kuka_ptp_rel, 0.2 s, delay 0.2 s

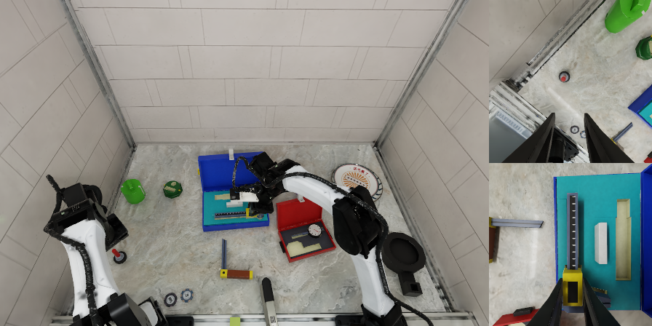R joints 37 127 105 -54 -21 -54, 352 31 75, -4 42 -91, 100 7 -1, 26. L joints 35 67 62 -69 -1 -12, 194 435 176, 22 17 -96, 71 -71 3, 41. Camera -122 66 886, 65 -1 -76, -1 -100 1

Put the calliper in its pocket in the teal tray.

R: PTP_REL {A1 -0.02, A2 0.03, A3 0.22, A4 -0.20, A5 0.00, A6 -0.03}
R: GRIP(19.2)
L: GRIP(42.4)
